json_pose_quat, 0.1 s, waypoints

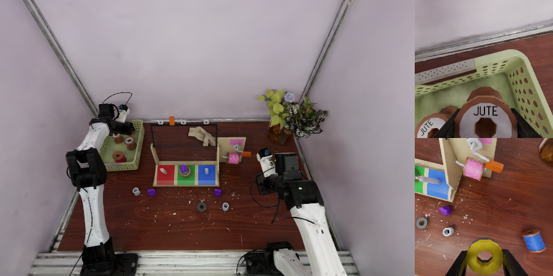R 239 -265 227, 56 15 -81, 25 -97 -1, 39. L 624 368 93, 62 -12 -78, -21 -98 -2, 53. Camera -112 -68 900, 63 0 -77, -1 -100 -1
{"right": {"position": [0.239, -0.265, 0.227], "rotation": [0.042, -0.944, -0.120, -0.304], "gripper": 0.039}, "left": {"position": [0.624, 0.368, 0.093], "rotation": [0.027, 0.938, -0.101, 0.331], "gripper": 0.053}}

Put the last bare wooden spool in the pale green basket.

{"right": {"rotation": [0.042, -0.945, -0.114, -0.303], "gripper": 0.000}, "left": {"position": [0.631, 0.366, 0.076], "rotation": [0.045, 0.929, -0.112, 0.350], "gripper": 0.013}}
